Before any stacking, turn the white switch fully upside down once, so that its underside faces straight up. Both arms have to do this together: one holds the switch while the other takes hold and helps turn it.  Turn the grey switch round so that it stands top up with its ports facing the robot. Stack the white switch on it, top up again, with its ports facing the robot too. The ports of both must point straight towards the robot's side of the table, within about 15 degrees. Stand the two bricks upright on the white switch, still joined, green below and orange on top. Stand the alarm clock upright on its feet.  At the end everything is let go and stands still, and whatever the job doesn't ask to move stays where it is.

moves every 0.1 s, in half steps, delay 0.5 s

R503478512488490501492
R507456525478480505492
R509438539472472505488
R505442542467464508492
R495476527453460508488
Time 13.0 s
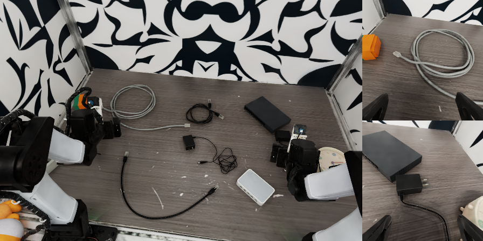C549 R597669366535548580594481471091 L429665391502547588600493501091

R492496515447456511492
R488504514447456511488
R490510513447456513492
R487518512447456513488
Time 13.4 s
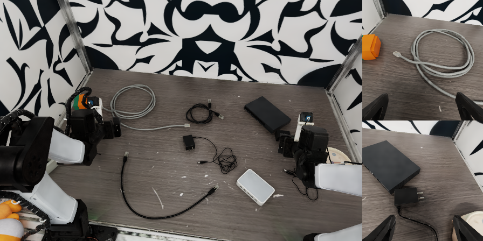C549 R601659372530552580595480477078 L429665391502547588600493501091

R489516511449458512492
R489520509451458512488
R491524507453458514492
R493532505453458514488
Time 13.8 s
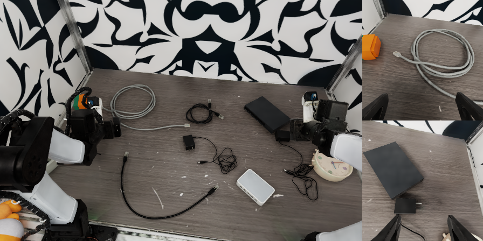C549 R603652379516567572598480497062 L429665391502547588600493501091

R493536505453458514492
R490540503456460516488
R488540498458464515491
R486536488464470515495
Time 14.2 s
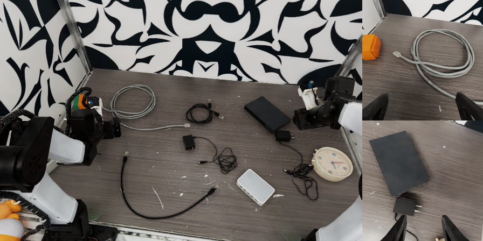C549 R604652386502581558597485518047 L429665391502547588600493501091

R488532481467476514492
R488526481473480513492
R490522483477484513500
R490520485479486513500
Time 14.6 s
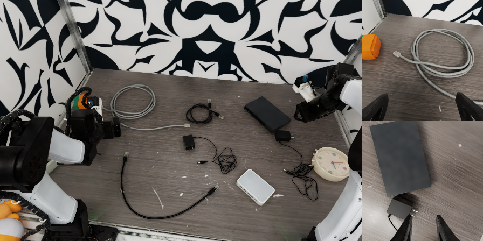C549 R606656393491591541592492537032 L429665391502547588600493501091

R490520485479488513500
R490520487481488512500
R490520485481490512500
R490516481483492512500
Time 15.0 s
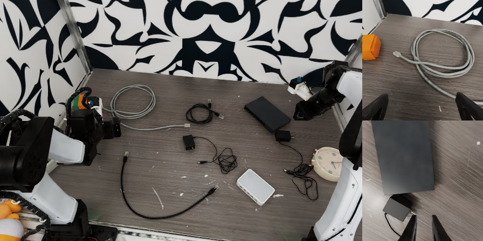C549 R606661394485595529588499548022 L429665391502547588600493501091

R490510481487494510500
R487506479489496509500
R490504481491498509500
R490504485491498509500
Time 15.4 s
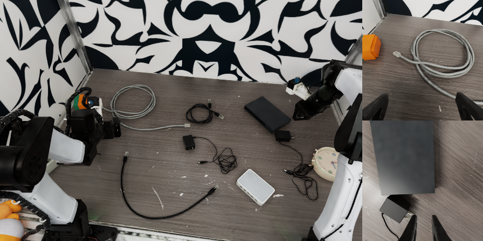C549 R607663396483596523585503552022 L429665391502547588600493501091

R490504485493498509500
R490504487493500509500
R493506489495500507500
R495506493
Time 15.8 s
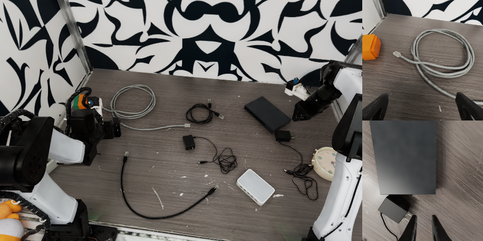C549 R607664396482596520584504554022 L429665391502547588600493501091

R498504498
hold
hold
hold
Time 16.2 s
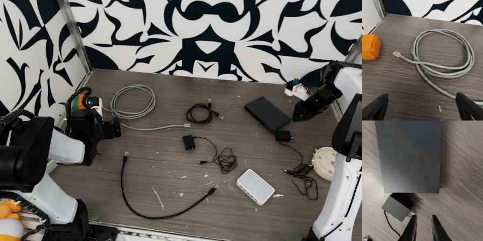C549 R606664395480596518584508554022 L429665391502547588600493501091

hold
R500508500494500513500
R498516498485502526500
R498530496483502526500
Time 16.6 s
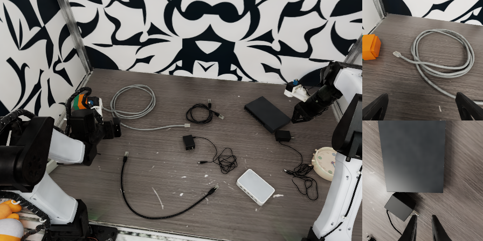C549 R605665394478596516583510554022 L429665391502547588600493501091

R492540485481500525500
R483540480486498516500
R482538488493498511500
R483532496497498506500
R484532504
R480524517502498500500
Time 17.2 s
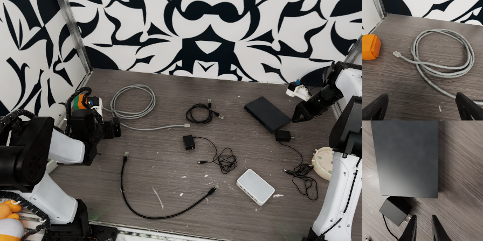C549 R607668396470595513583519552022 L429665391502547588600493501091

R477518525
R476510535507492491500
R471504546512486482500
R471502546515484476500
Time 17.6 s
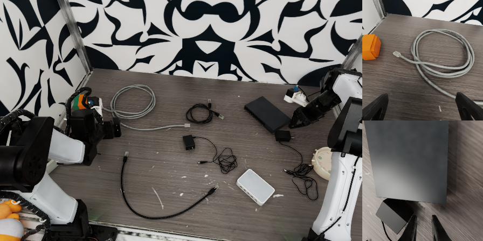C549 R606674394465593508582526551022 L429665391502547588600493501091

R480500547517484472500
R492496535515488478500
R501490522512492482500
R509472509508498487500
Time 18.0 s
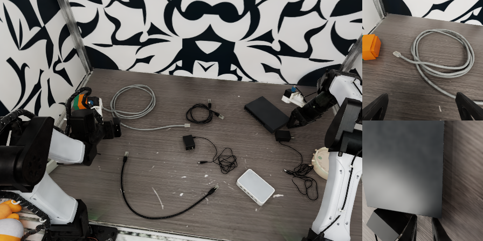C549 R605677397466593509581525553022 L429665391502547588600493501091

R512454501507500489500
R513436490507500491500
R512418486507502491500
R507422489507500491500
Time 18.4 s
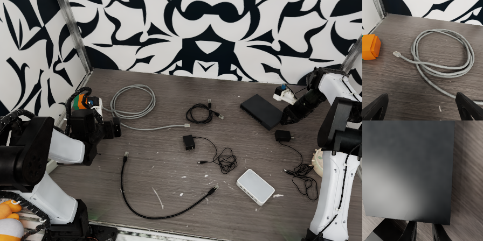C549 R601677402472595512579516560022 L429665391502547588600493501091

R507438489505500491500
R507460491503500492500
R509470493503500492500
R509470495503500492500
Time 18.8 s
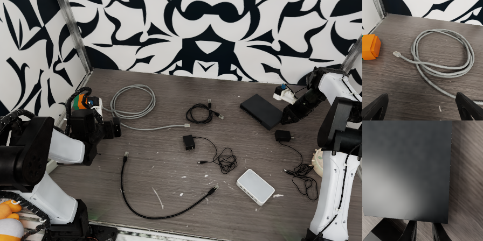C549 R601676402473595513579514560022 L429665391502547588600493501091

R510470497503500492500
R508472497503500492500
R506478497503500494500
R504488500
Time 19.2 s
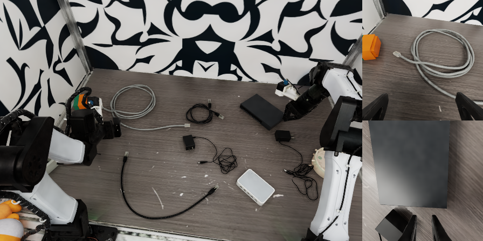C549 R601671401473595514579513560022 L429665391502547588600493501091

hold
R498510498
R498512498
R498510500
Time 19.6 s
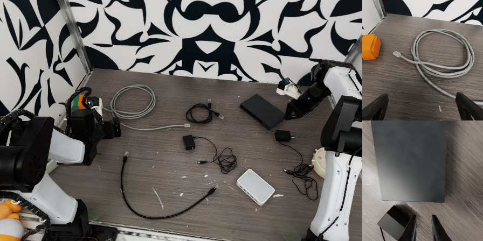C549 R602668401476596515579510560022 L429665391502547588600493501091

R498506502
R499504504
R499504504
R498504502
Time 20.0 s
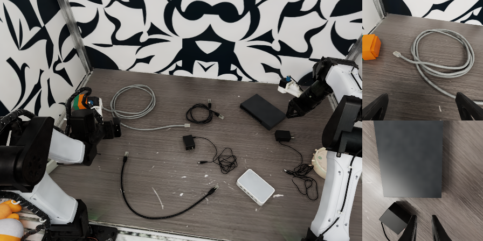C549 R603666401478596516579508561022 L429665391502547588600493501091

R498504502
R498504502
R496498517502516504500
R494492531507530505500
R491488543509542509500
R490484552511550509500
R487482556513552510500
R483480559516554512500
R481480561516554512500
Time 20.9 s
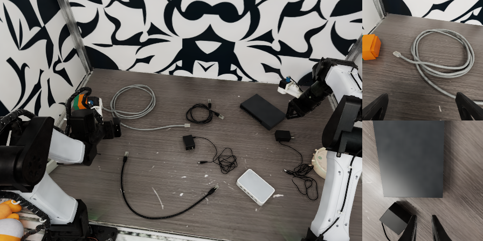C549 R603666401478596516581509559022 L429665391502547588600493501091

R483480561516556512500
R485478560517556510500
R490480562517556508500
R491482560517556508505
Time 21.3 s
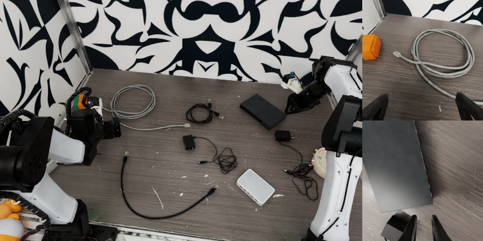C549 R603666406480595524591509540022 L429665391502547588600493501091

R494478563519558508505
R496484563519558508500
R496488563519558508500
R496494563519558508500
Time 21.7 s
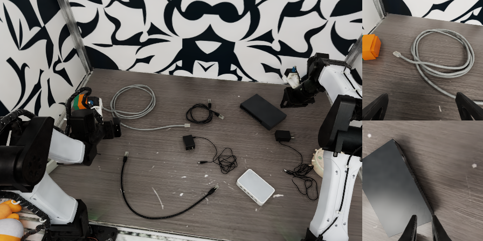C549 R600665413483593533598512517022 L429665391502547588600493501091

R496500563517558508500
R498508563517556508500
R499512561515550506500
R501508554515544504500
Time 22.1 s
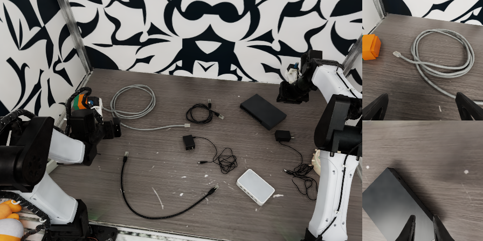C549 R599664420490590541599515493026 L429665391502547588600493501091

R504498546514532502500
R503494540514528502500
R503492540516526502500
R501496542516526502500
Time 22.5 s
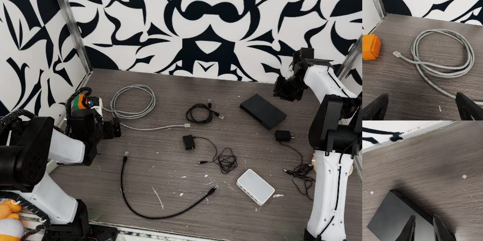C549 R597665426498588547593518470026 L429665391502547588600493501091

R499500542514524502500
R497500545514524502500
R498498536514520500500
R499498526510514499500
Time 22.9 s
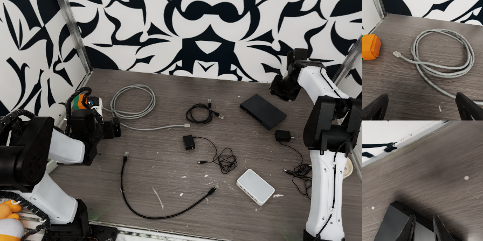C549 R597666429503588548588521457026 L429665391502547588600493501091

R501496522510510499500
R501496522510508499500
R501496522510506499500
R501496522510504499500
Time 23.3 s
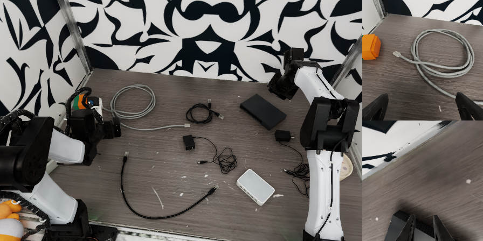C549 R597667432507586550583523449026 L429665391502547588600493501091

R500496520508504499500
R500496514506502499500
R499494510
R499494504
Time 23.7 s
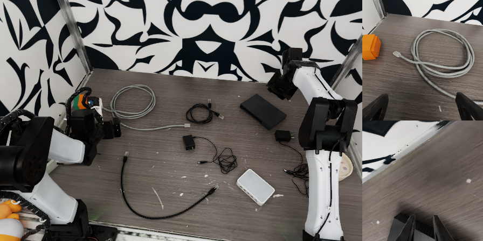C549 R597667433509586550581523446026 L429665391502547588600493501091

R500496502
hold
hold
hold
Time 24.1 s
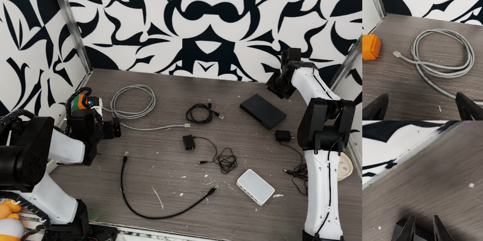C549 R597667435510584553580525446026 L429665391502547588600493501091

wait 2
R500516498
R500532498
R500548496
R499560494
R495552493
R493542493
R484534486
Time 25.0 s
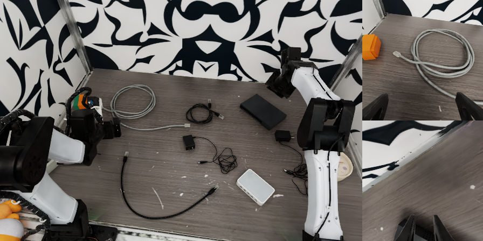C549 R597667436510583554580525446026 L429665391502547588600493501091

R478518483
R468496482498496498500
R458498471492494501500
R449498462484490502500
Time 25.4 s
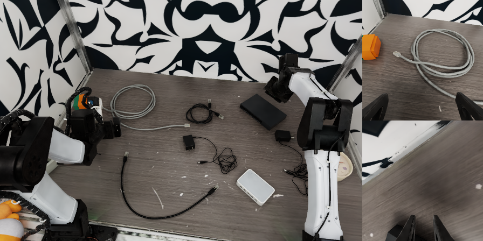C549 R597674435510584553580525446026 L429665391502547588600493501091

R442498453480486500500
R436500441474482499500
R429500432469478498500
R426498423465474496500
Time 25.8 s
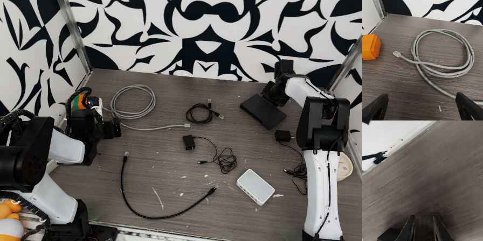C549 R595678435512583554581524446026 L429665391502547588600493501091

R427498412463472494500
R430498406461470493500
R433498401461468491500
R441498396462468489500
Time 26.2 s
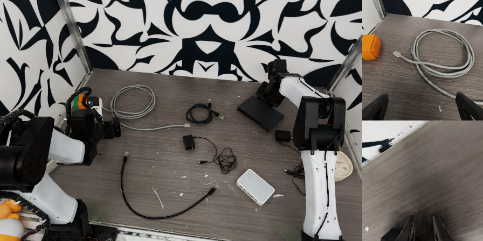C549 R588678432510585551583521449026 L429665391502547588600493501091

R446500392462466485500
R454500387462466483500
R460498386464466482500
R470496391468468482500
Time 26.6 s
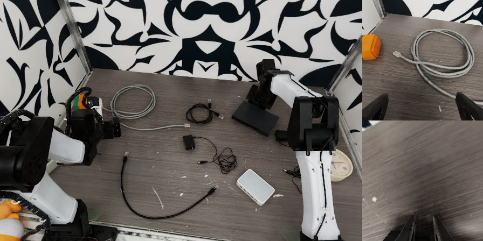C549 R577678425508590542589512457026 L429665391502547588600493501091

R481492398470472482500
R489490413474476483500
R496490422478480485500
R503484439483486490500
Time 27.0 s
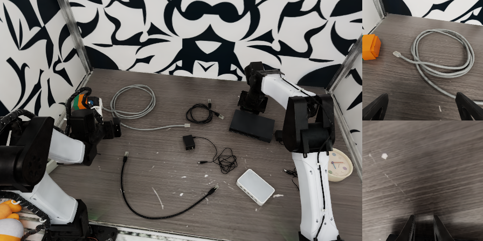C549 R568678415508595531595502470026 L429665391502547588600493501091

R508480451487492494500
R510464467494496497500
R513448474500496498500
R512432480504498498500
